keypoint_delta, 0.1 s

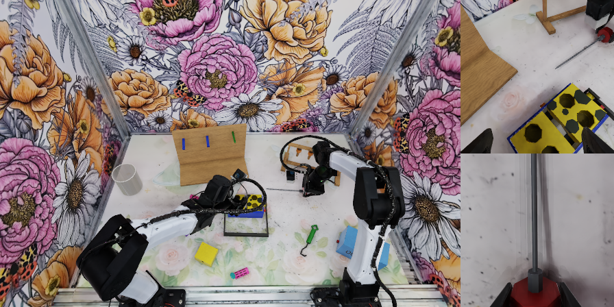R 315 855 528, -22 97 4, 16 -1 99, 39. L 29 751 456, 50 57 65, 75 8 -65, 77. Camera 880, 0 76 65, 100 0 0

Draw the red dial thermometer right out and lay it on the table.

R503495497497499481503501510 L507483506476545446512540466
